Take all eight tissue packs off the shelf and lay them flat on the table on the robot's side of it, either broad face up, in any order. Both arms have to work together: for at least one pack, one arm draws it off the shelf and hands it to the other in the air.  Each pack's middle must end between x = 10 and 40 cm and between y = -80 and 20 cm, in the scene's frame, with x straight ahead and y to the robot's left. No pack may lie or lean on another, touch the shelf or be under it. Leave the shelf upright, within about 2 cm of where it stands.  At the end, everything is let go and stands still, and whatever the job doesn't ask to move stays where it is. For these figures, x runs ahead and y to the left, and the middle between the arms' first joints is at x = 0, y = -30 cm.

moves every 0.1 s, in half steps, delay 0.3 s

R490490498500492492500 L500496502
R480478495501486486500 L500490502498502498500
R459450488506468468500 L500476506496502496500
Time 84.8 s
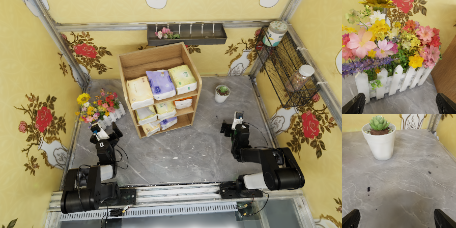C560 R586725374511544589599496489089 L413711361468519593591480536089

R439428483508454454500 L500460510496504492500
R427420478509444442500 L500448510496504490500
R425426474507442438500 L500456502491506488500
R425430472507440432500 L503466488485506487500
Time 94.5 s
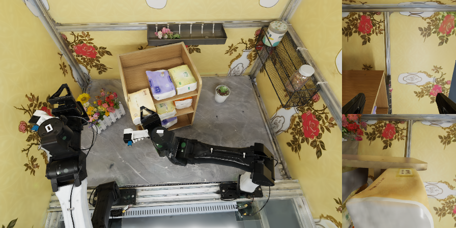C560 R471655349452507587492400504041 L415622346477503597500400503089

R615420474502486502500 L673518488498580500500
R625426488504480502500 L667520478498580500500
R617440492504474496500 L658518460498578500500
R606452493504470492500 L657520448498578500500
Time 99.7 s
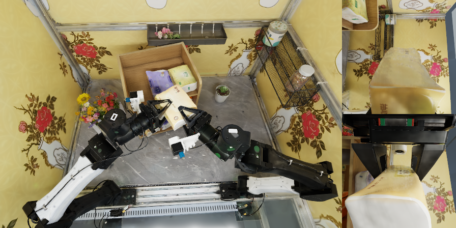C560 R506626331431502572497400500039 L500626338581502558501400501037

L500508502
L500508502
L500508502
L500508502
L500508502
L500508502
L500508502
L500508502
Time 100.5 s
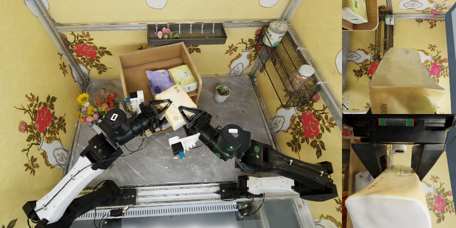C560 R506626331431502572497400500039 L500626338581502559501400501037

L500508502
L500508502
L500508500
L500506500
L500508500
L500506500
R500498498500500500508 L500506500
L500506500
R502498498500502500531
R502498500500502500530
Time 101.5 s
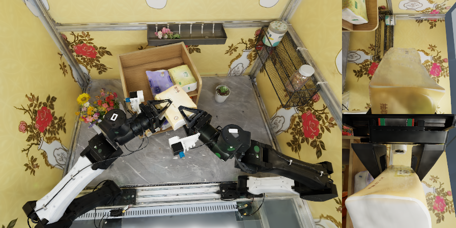C560 R506626331431502572497400500039 L500626338581502559501400501037

R508502494498502500533
R512506491498502498516 L500486498506502498500
R527510473496502498512 L500482498506502496500
R540516462496502496500 L498478500508500496500
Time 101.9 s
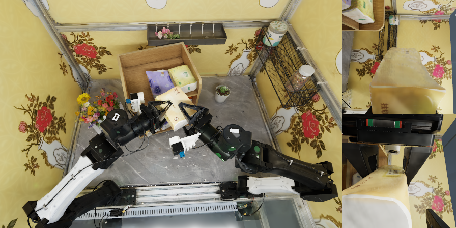C560 R506625331431501572498400498069 L500628339581505559503400505038

R535540474494508492500 L484480509508492496500
R524566497493516488500 L469480517508486498500
R492606544489528483500 L428478533506470498500
R460638574485532479500 L394472541506458498500
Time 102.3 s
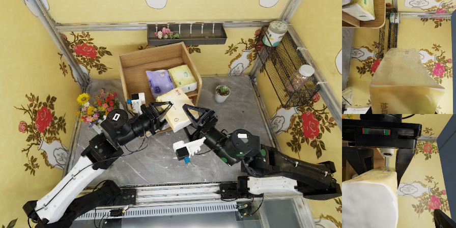C560 R510622325429497570501400497088 L500629338582506557503400505039

R437670601481536475500 L360450531512448493500
R428688617479538473500 L343428516519442489500
R430678613479530473500 L336422500523440489500
R441656603481524477500 L336428496520438491500
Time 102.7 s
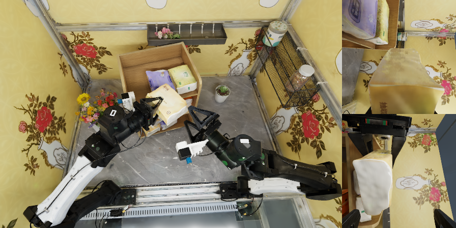C560 R512625327434494574506400497089 L491634346571513569508401511039

R466600574485516485500 L338452494516438495500
R473574551489510489500 L338470492512438497500
R481566527487504487500 L341488482510440496500
R485562517487502485500 L345504476508440498500
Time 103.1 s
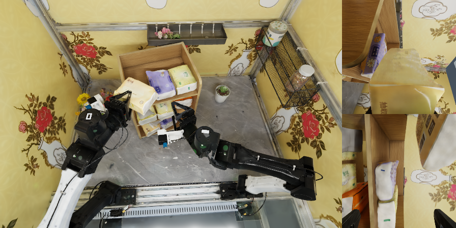C560 R501647346448504585497400503089 L460632352536513592505401513039

R489562511487502483500 L373524472506450498500
R489564511487502481500 L399536471506460498500
R491568512485504479500 L449564483506480498500
R491570512485504479500 L484582495506494498500
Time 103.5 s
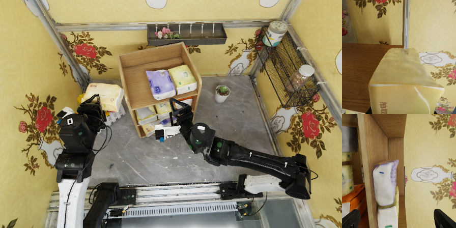C560 R499648350449502586500400503089 L429639351495519598500402519039

R494566510487504479500 L514592509506504498500
R500554506489504479500 L521584517512506499500
R504540502491502484500 L523576523516508497500
R504528502495502488500 L521574529518506497500
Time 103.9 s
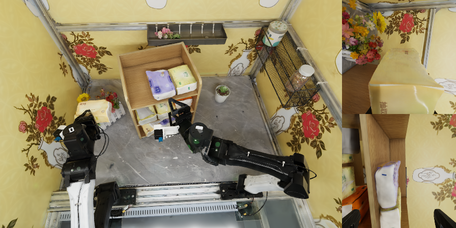C560 R498650351450504586500400504089 L417663347478534592494406533039

R504520502496502490500 L518572533518506495500
R502510500498500494500 L520570537520506495500
R502506500 L520570541522504493500
L520574545522504493500
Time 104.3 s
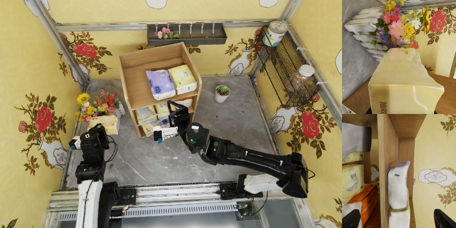C560 R498655351450510586494401508089 L418692347479547586493412547039

L520566551524504493500
L517550557528504493500
L515520567536504494500
L512498575544504494500
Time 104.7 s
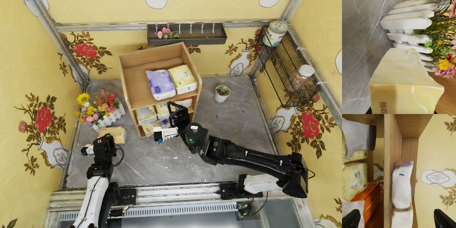C560 R498657351451512586491401509089 L419716347480556580492417556039

L513494563536504494506
L516500545526506493500
L519498527510506490524
L521494519500508490524
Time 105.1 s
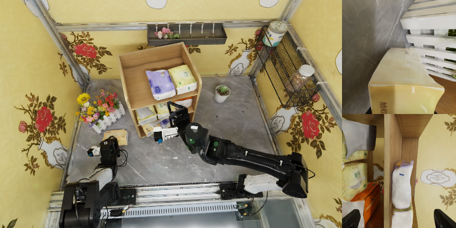C560 R498657351451512586491401509089 L419733352479555581492417555039

L521492515493508488534
L519470531499508488520
L521474529499508488517
L523484523499508488507
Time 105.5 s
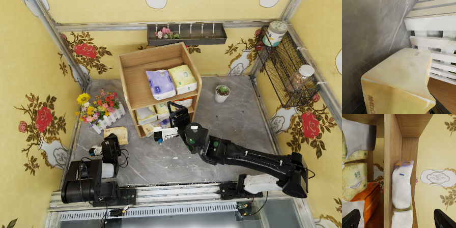C560 R498657351451512586491401509089 L419737353478555581491417555062

L521484519503508488500
L523486517505508488500
L521486515504508490500
L521486515504508490500
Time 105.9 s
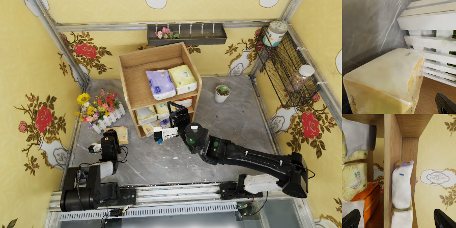C560 R498657351451512586491401509089 L418735355478558579491418557088

L519486515506508490500
L515486515506506492500
L511486513506504496500
L506486510506502498500
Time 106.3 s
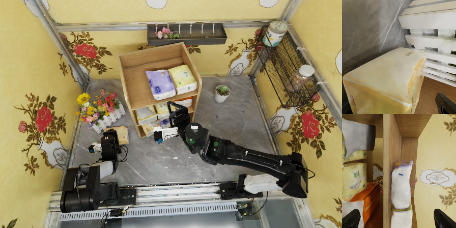C560 R498656351451512586492401509089 L419735356479559578490419558088

L502486510506500500500
L500486510506500502500
L498486510506500502500
L496486508506500502500
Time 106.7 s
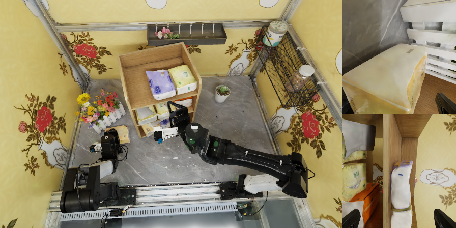C560 R498656351451512586492401509089 L421735356484560579488420558088

L496488508506498502500
L496488506506498502500
L494490506506498502500
L496490506
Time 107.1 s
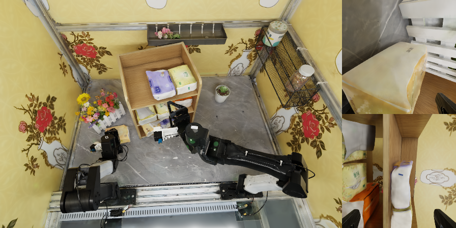C560 R498656351451512586492401509089 L422735356485560579488420558088

L496492504
L496496502
hold
hold
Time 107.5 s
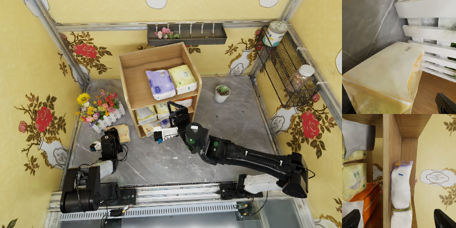C560 R498656351451512586492401509089 L422734357485558580488419557088

hold
hold
R498502510 L500502494496500500500
R493502520 L503504488492500500500
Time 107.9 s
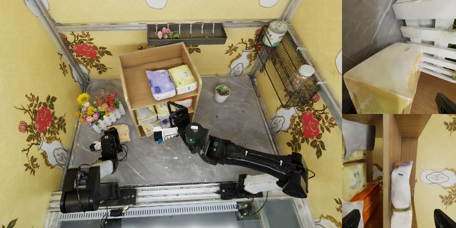C560 R498656351451512586492401509089 L421733357484557580488418556088

R486506541498498498500 L505506474484500497500
R473510559496496498500 L508514460474500497500
R465512570494496496500 L513504447468502494500
R461512570494494498500 L513498439464502494500
R461510568496492498500 L513468435468500494500
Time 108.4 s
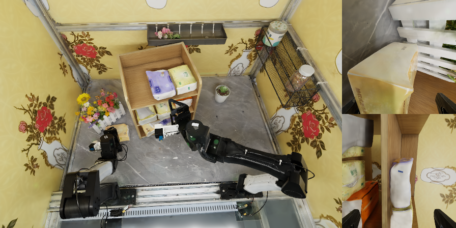C560 R499656354452512587492401509089 L421731357484557581488418555088

R461512568496492498500 L515448433472500495500
R461514566496494498500 L513426435480502495500
R461516562496494498500 L509414436486502497500
R468530542494494496495 L507402442494504500500
